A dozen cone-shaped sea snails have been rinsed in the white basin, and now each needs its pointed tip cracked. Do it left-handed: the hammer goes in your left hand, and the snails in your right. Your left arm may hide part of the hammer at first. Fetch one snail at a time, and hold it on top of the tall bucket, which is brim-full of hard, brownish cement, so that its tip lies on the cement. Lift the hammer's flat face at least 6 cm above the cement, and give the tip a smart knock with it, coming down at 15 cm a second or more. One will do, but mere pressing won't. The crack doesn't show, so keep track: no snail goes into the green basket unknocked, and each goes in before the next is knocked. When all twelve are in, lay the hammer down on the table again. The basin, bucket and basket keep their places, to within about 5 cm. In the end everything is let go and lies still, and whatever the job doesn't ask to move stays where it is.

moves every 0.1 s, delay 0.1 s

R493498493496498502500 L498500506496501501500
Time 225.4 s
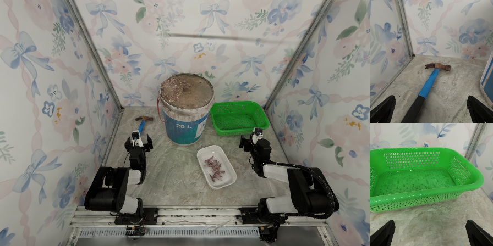C551 R599690378514533593599494487093 L435682374475513596597505524093

R487496487492496503500 L495500512492502502500
R477493478488494506500 L491498524485505503490
R467492474485491508500 L488494533481507504490
R462496472480490509488 L488498537476510503483
R462501470477490508489 L491508535472513502488
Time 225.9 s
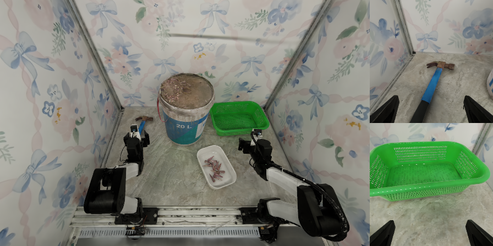C551 R591686371504544590600498496088 L430679384477525594597511521079

R463505467475490507485 L493521532468515499482
R464506463474490507490 L494531530466517497487
R465505461473491506485 L496532528467518494487
R466503460474491505490 L497529527469518491493
R466503459474492504486 L498526524473518489500
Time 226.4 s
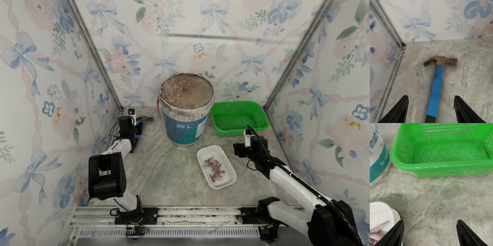C551 R576686360488567573599506510064 L424683401492556583599512502056

R468504457475492503490 L499524521475517488500
R469504457475492502486 L503520508482513490500
R470505458474492501490 L507514498488509493500
R470506459474492499486 L509509491493506495500
R469506459475492498490 L507503496497504497500
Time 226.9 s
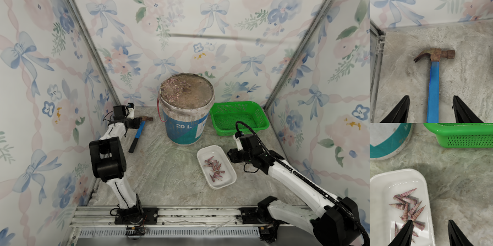C551 R564687347479583551597512520043 L422689407506571570599502489056

R470505459476492496488 L504499500499503498500
R471505459476492495492 L502497501
R472504460477493494500 L501497502
R474503462478494493500 L500497503
R483501470484496494500 L499498502
